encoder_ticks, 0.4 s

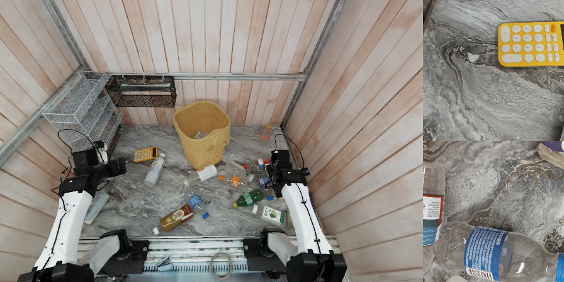R joints -3 59 54 -58 17 72, 237 -367 174, 41 -31 -86, -91 -24 -34, 92. L joints 12 56 53 -40 0 0, 292 366 225, 72 14 -68, 20 -98 1, 94. Camera -125 -57 882, 64 -2 -77, -2 -100 1
2013,2722,2663,1385,2244,2871,92,2180,2685,2656,1590,2052,2047,94

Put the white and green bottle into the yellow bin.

1839,2652,2700,1053,2070,3092,93,2180,2685,2656,1590,2052,2047,94
